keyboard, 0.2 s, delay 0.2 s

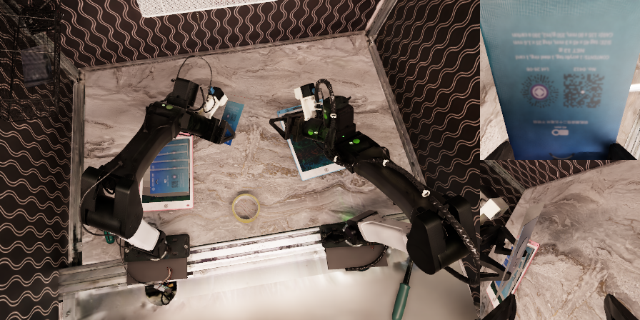R 108 740 360, -75 46 48, 66 57 48, 72. L -61 786 342, 64 76 10, 70 -53 -48, 75. Camera 918, -1 95 31, 100 2 0

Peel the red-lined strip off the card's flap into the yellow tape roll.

R> d2 f4 s1 i1 q2 l8 x11 L> a4 f11 w2 k3 e6 j4 x13
